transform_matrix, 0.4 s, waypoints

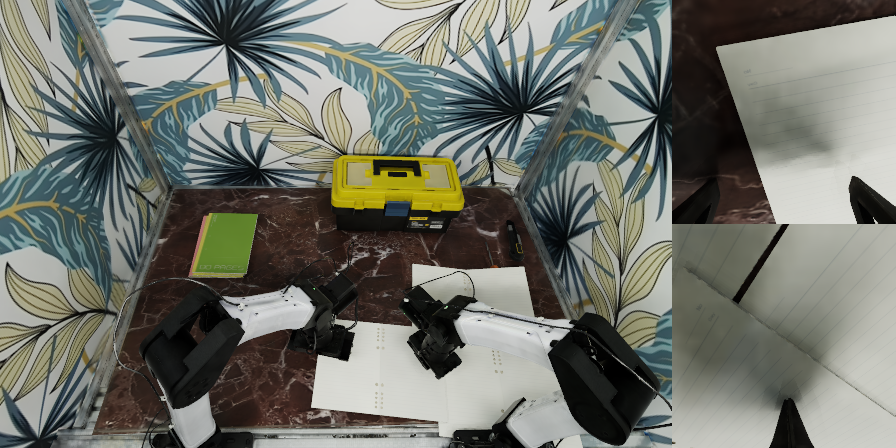R 173 -174 18, 0 1 -100, -85 -52 0, 0. L 200 60 25, -3 -13 -99, -26 -96 13, 94. Camera -116 48 897, 62 -2 -78, -1 -100 1
right matrix: 0.521 -0.854 -0.003 0.173 -0.854 -0.521 0.007 -0.174 -0.007 -0.001 -1.000 0.018; gripper: 0.000
left matrix: 0.966 -0.256 -0.035 0.200 -0.259 -0.957 -0.130 0.060 0.000 0.134 -0.991 0.025; gripper: 0.094

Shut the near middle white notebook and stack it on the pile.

right matrix: 0.524 -0.851 -0.011 0.169 -0.851 -0.524 0.006 -0.176 -0.010 0.006 -1.000 -0.002
left matrix: 0.964 -0.257 -0.071 0.192 -0.265 -0.954 -0.141 0.053 -0.031 0.155 -0.987 0.014; gripper: 0.095
